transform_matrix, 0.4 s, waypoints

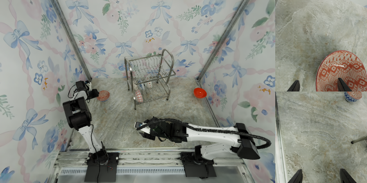R 139 53 184, 38 63 -68, 93 -25 28, 55. L 479 447 89, 63 -11 -77, 17 -95 28, 55. Camera -125 87 877, 63 -1 -78, -1 -100 1
right matrix: -0.005 0.926 0.377 0.139 0.733 -0.253 0.631 0.053 0.680 0.279 -0.678 0.184; gripper: 0.055
left matrix: 0.755 0.168 0.634 0.479 0.306 -0.945 -0.113 0.447 0.580 0.279 -0.765 0.089; gripper: 0.055

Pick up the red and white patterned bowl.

right gripper: 0.056
left matrix: 0.750 0.176 0.638 0.498 0.309 -0.945 -0.103 0.438 0.585 0.274 -0.763 0.038; gripper: 0.056
